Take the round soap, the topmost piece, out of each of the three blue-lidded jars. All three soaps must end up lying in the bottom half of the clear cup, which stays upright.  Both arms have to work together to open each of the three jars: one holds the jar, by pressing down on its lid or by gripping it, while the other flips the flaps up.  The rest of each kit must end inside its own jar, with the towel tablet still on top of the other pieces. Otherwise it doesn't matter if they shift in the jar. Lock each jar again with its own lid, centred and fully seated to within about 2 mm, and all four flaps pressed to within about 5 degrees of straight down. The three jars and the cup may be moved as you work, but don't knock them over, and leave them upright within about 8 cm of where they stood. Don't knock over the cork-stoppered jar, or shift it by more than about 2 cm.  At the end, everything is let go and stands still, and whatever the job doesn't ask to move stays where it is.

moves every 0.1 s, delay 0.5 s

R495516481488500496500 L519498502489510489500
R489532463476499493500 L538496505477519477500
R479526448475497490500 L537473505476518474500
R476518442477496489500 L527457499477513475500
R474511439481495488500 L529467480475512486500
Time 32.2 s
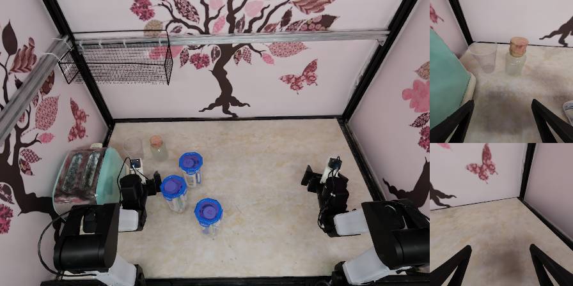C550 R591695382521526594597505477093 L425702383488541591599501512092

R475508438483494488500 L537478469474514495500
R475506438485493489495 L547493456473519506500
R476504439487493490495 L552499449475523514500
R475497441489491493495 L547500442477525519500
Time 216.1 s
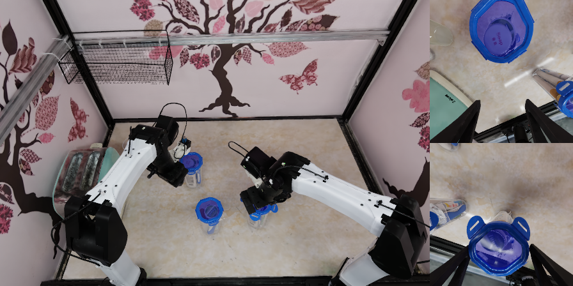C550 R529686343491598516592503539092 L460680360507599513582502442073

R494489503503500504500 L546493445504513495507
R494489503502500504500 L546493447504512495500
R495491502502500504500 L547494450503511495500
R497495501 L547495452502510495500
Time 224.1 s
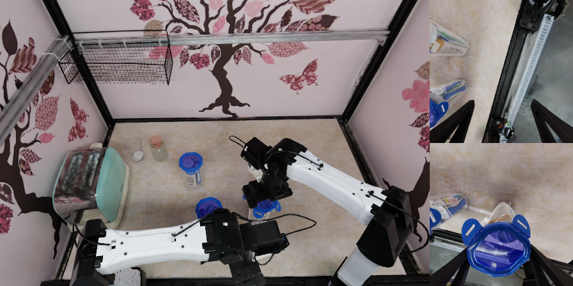C550 R530683342494600501595506532086 L515678296523597506527500404091

R500500500500500500490
hold
R500502500
R500504501501500500504
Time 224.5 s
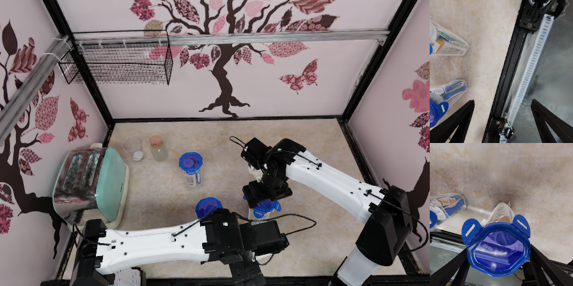C550 R531684343494600500594505533086 L515678296523597506527500404091

R500505500
R501504500500501500490
R500502499
R500501498
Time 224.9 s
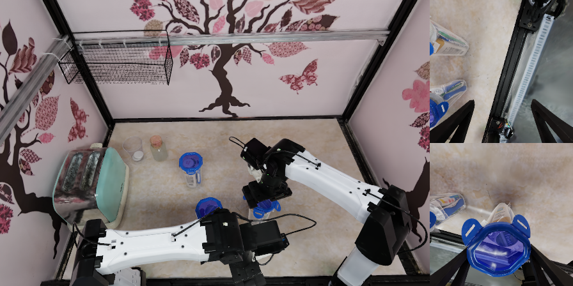C550 R531684343494600500594505533086 L515678296523597506527500404091

R500500498501501500504
R499500497
R500500499504502499490
R500500503506503499490
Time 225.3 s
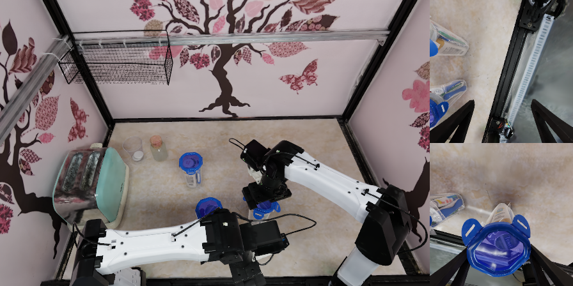C550 R531686343494600500594505533086 L515678296523597506527500404091

R501500505510504497490
R501500506513504495504
R501502502514503494500
R501502498515502494490
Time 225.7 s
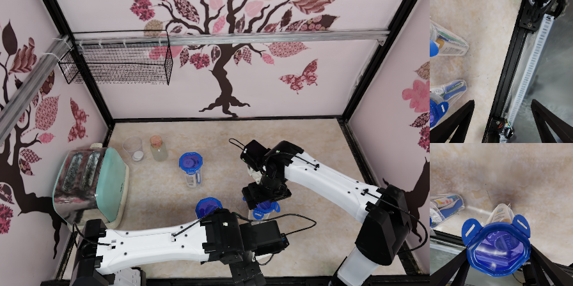C550 R531686343494600501594505533086 L515678296523597506527500404091

R500503494511500495490
R500505492508499496490
R501505497504501497504
R503505500502502498500
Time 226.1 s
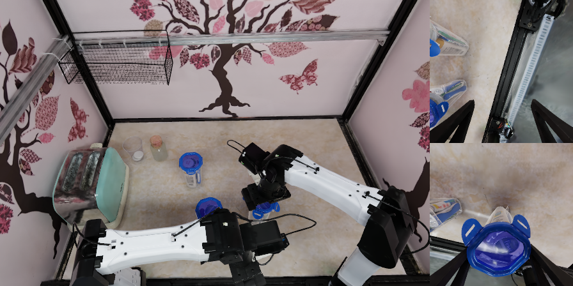C550 R531687344497600508595500532086 L515678296523597506527500404091

R503505501500503498514
R503505500500502499507
R502505499500502499506
hold
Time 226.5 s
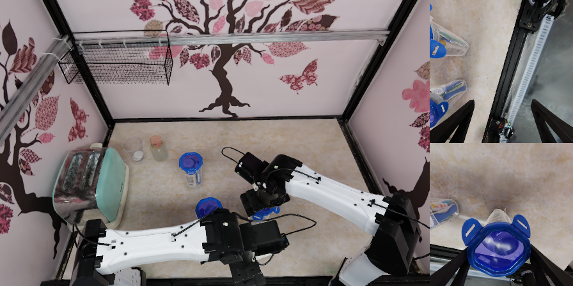C550 R530687342501598519594493535086 L515678296523597506527500404091

hold
hold
hold
hold
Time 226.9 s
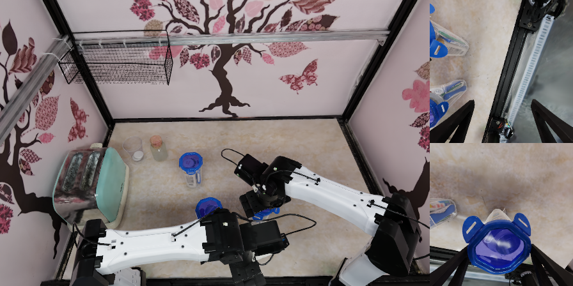C550 R531688342502598519593491535091 L515678296523597506527500404091

hold
hold
hold
R503498499500500498500
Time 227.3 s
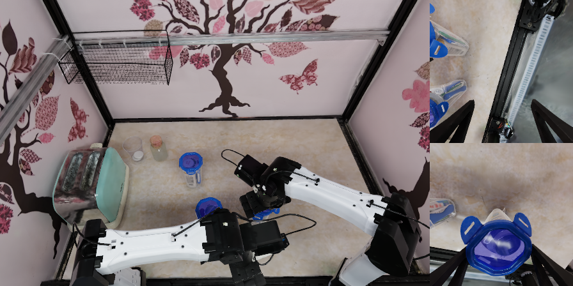C550 R531689342502598519594492534091 L515678296523597506527500404091

R505498497499500497500
R507493495498500496500
R508489494497500496500
R502480494497493498500
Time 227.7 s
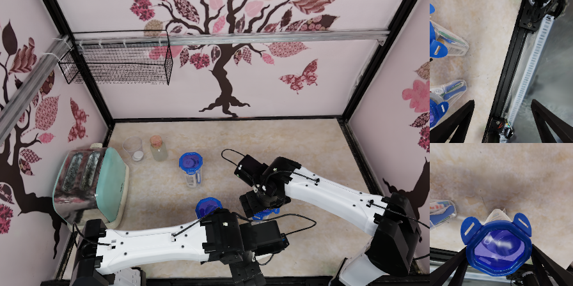C550 R531689342502598519594492533091 L515678296523597506527500404091

R495472496497486500500
R491472497495474502500
R489475496493464503500
R489483497492456502500
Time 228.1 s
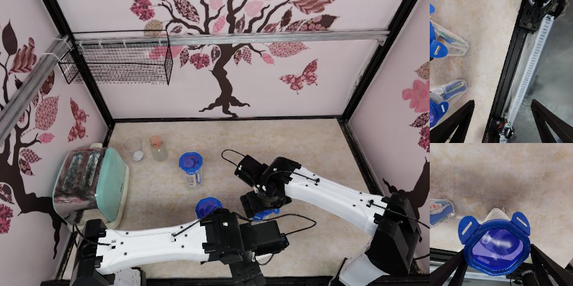C550 R532689342503598519594491532092 L515678296523597506527500404091

R489488500492451502500
R490497503493451502500
R490503504494451501500
R494510503494460500500
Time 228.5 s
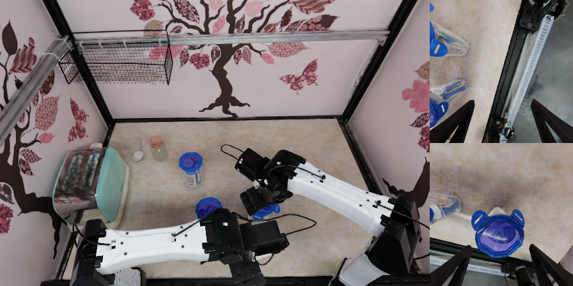C550 R530681342500598519590492544092 L515678296523597506527500404091

R495513503494468500500
R496508501495479501500
R495503500496487502500
R495500498497492503500
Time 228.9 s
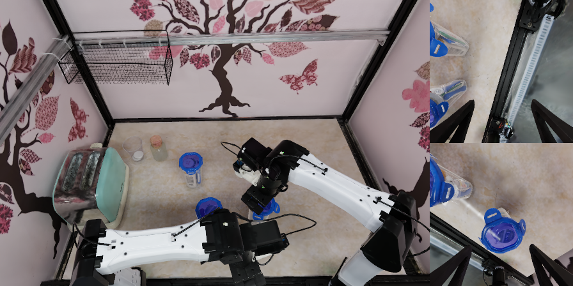C550 R528678343494599512565495576092 L515678296523597506527500404091

R495499498498494503500
R495499498498496503500
R495499498498497503500
R496499499498498503500
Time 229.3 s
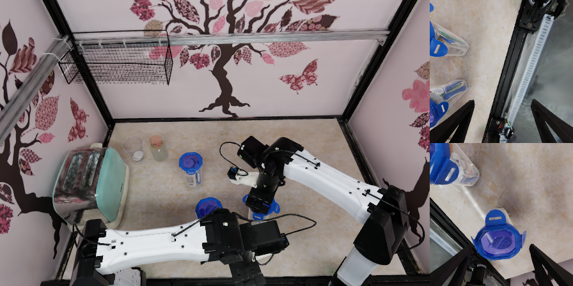C550 R529682345495600506543497590092 L515678296523597506527500404091

R497499500
R498499500
R498499500
R499499501
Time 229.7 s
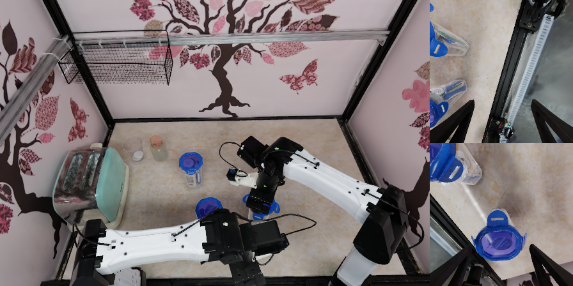C550 R528682345494600505539498592092 L515678296523597506527500404091

hold
hold
hold
hold
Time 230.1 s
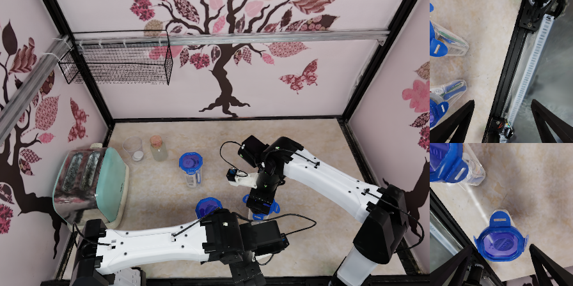C550 R528682344492600503537501593092 L515678296523597506527500404091

R501503500500498499500
R501507500500497499500
R501506500500497499500
R502506499
R503506498
R503506497
R504506497
R504506497
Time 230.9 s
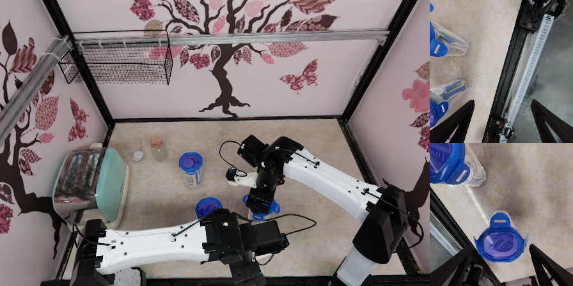C550 R527682345491600503536500593092 L515678296523597506527500404091

R504505497
R502503498
R501501499
hold
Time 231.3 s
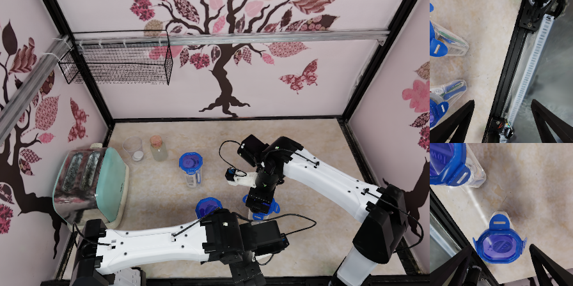C550 R527682345490599504535500594092 L515678296523597506527500404091

hold
R499507502501500501500
R497513504502501502500
R498515503501501501500
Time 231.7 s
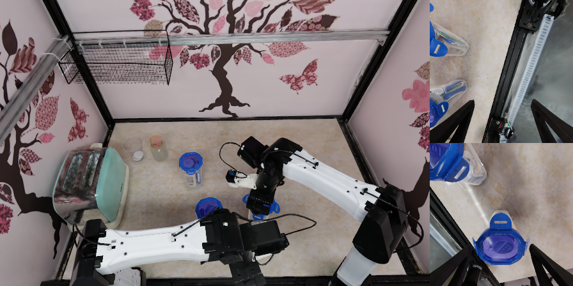C550 R527684344491600502534501594092 L515678296523597506527500404091

R499513501
R500513500
R501513500499501499500
R501510500
R500504501
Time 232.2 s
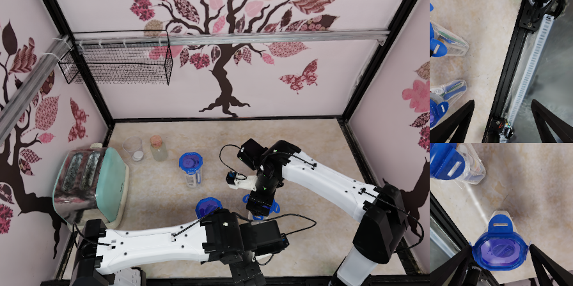C550 R527686344492600502534501594092 L515678296523597506527500404091

hold
hold
hold
hold
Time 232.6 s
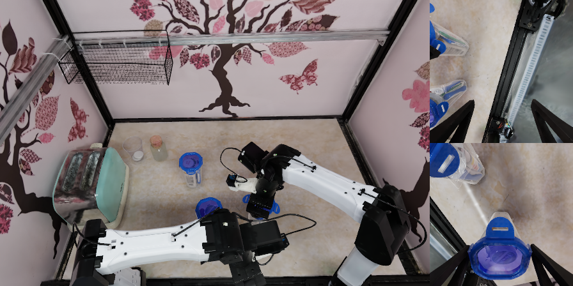C550 R528689344491600503534500594093 L515678296523597506527500404091

R500500500500501500486
R500500500500501500486
R500500500500501500490
R500500500500501500491
R500500500500500500491
hold
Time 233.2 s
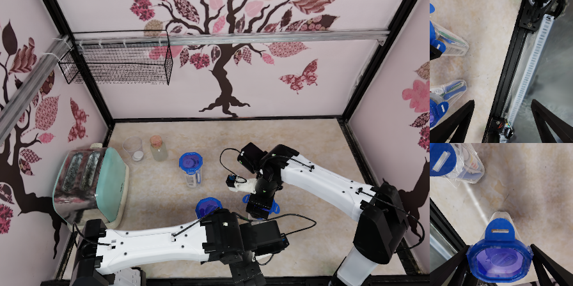C550 R528690344492600502534501594091 L515678296523597506527500404091

hold
hold
hold
R500500500500500500514
R500500500500500500505
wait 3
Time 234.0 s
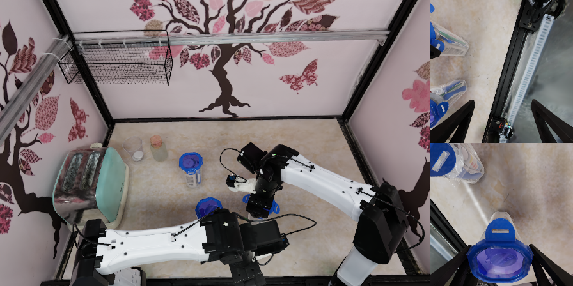C550 R528690344492600502535501594088 L515678296523597506527500404091

hold
R501500499 L498500503501496500500
R503500498499500499500 L497500506502492500500
R505497495498500498500 L497494513504483499500
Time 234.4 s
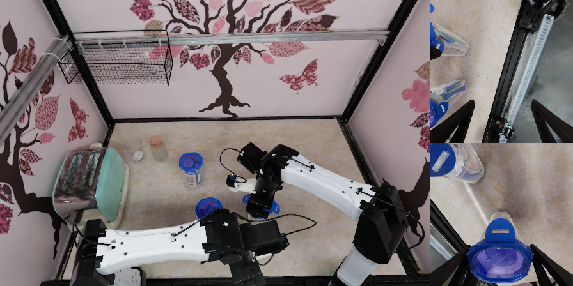C550 R528690344492600502535501594091 L515678296523597506527500404091

R507494493497500497500 L496487519506477497500
R507486492497500497500 L497479524508470494500
R507477492497500497500 L498471527508467491500
R496465502501501502500 L499467530507464489500
R486459511505502507500 L499467531506463488500
R506468512507510509500 L500474533503465490500
R530480509506518510500 L501480533501467492500
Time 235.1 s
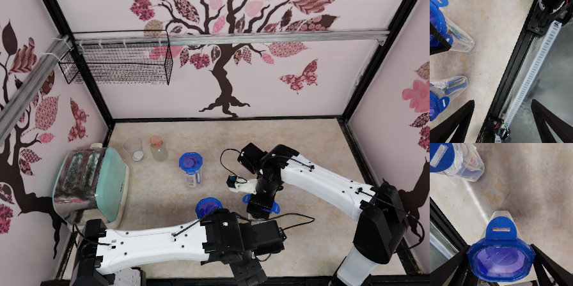C550 R528690343493600501535502594092 L514678299522597512539502408091

R556489500505527511500 L505492539497471498500
R565487496509532514500 L509505542495474504500
R562487492513532516494 L513519546492480509500
R558489490514532516494 L515526546490484512500
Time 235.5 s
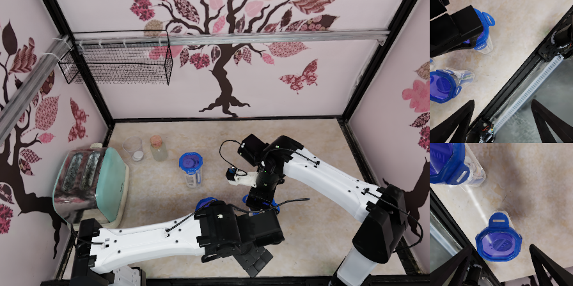C550 R527681346490599504536500593092 L515670307526593524567501426091

R551491489515529516493 L519529546489489511500
R546493488516527515500 L523531545488492510500
R539494488516523512500 L524530542491495507500
R535494490515521509500 L525528540493496504500
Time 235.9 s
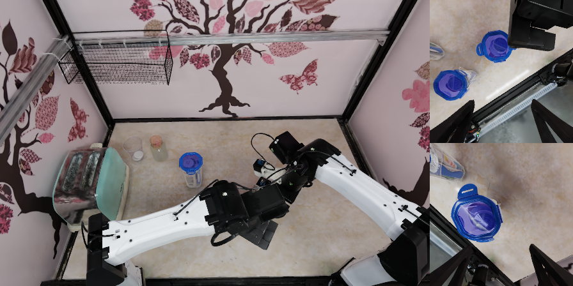C550 R547679345486598512562499578091 L518667320522593529586496448091

R519494496511513506500 L514519522495499503500
R506495502507505504500 L505510507497500503500
R496494505505500503500 L497505496497502504500
R494495506504499503500 L497502494498502503500
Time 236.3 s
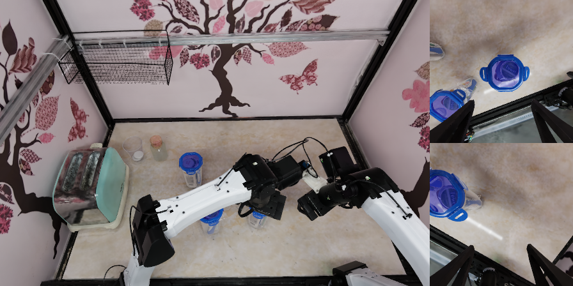C550 R567679339482593531586499552084 L527676338510597523593500462091

R495495505504498503500 L499502495498502502500
R495495504504498502500 L499503496498502502500
R496496503504498502500 L500503497
R497497502503499501500 L500503498
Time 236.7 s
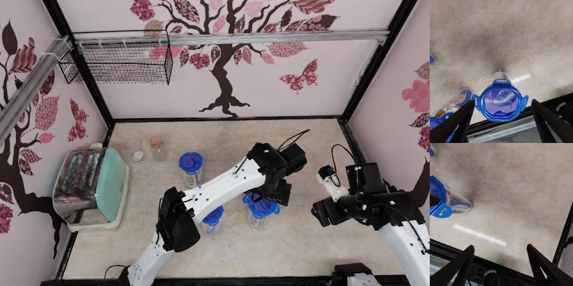C550 R576678336484589542593499537084 L533681347508598520594499466091

R499497501 L500504499
R499498501 L500503499
hold
hold
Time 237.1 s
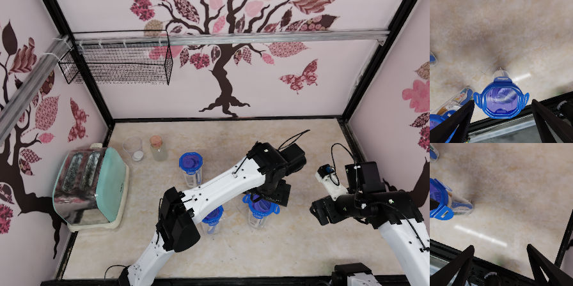C550 R575678337482588543593500537084 L532681346508598519594499465091

hold
hold
hold
L499504500
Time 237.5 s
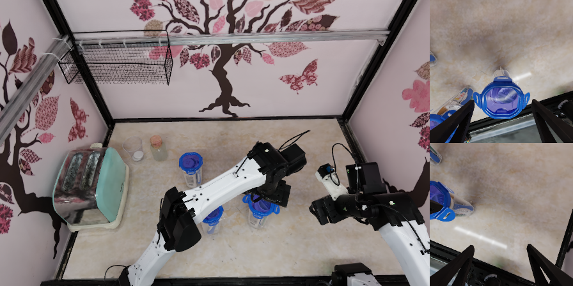C550 R574678338481587545593500538084 L532681346507598518593500464091

L499507499
L498507499
hold
L502494501502500497500
L501493500502500498500
L500493500
L500493499
L499493499
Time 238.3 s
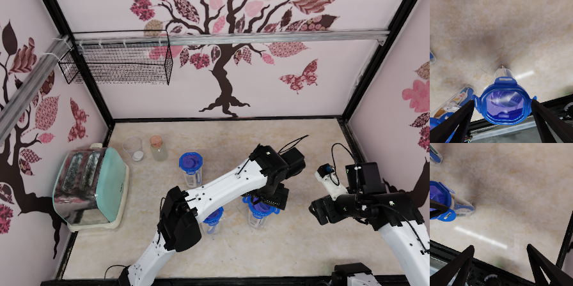C550 R574678338481587545593501538084 L531685345504599516593503464091

L499494500
L499494500
L500496501
L499498501
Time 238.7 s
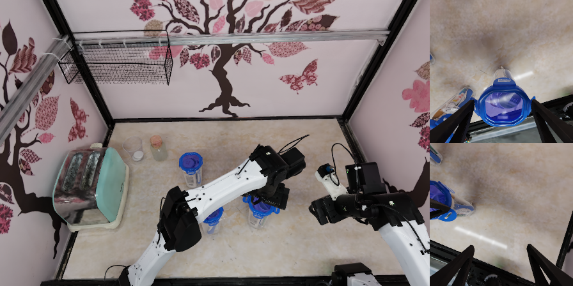C550 R574678338481587545593501538084 L531685346504598517593502464091

hold
hold
L501498501
L502498502
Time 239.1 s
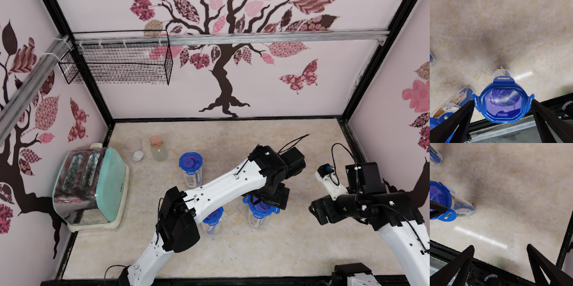C550 R574678338481587545593501538084 L531684345506598517593501464091

L502498502
L502500502
L501503501
L500504500
L500505501
L500506500
